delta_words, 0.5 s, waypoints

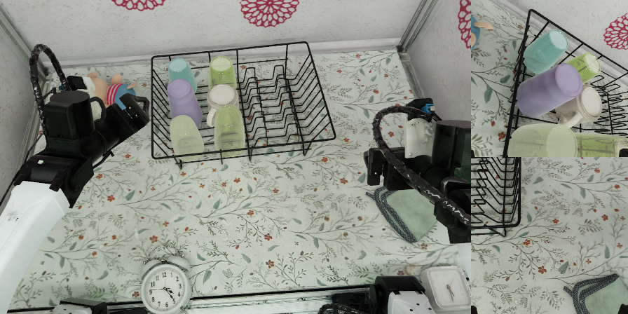R 286 579 306, -5 71 70, 100 0 6, 93. L -236 594 419, 22 52 82, 80 -58 16, 92. Camera 835, -2 88 47, 100 2 0

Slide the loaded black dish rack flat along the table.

R right 0 open 1 L left 2 down 30 near 1 tipnear 4 cw 3 tipleft 8 open 1
